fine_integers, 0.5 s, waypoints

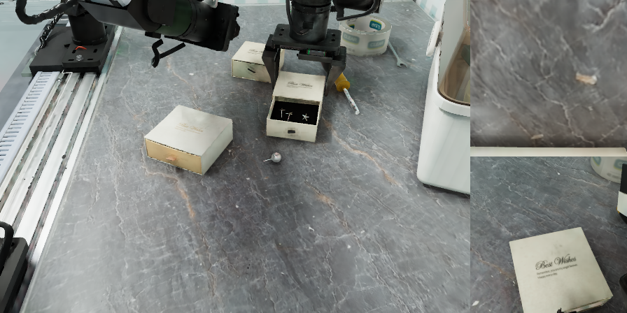R 274 148 100, 55 69 -47, 79 -61 3, 2. L 389 100 23, -2 1 -100, 96 -28 -2, 79. Camera 247 -517 388, 4 77 -64, 100 -6 -1
27436,14831,9970,-21195,-10731,-12953,234,38936,9984,2292,-24993,-18754,161,7867

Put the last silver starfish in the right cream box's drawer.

33741,1235,8075,-21379,-14910,-8316,0,38942,9983,2299,-25003,-18766,146,7672
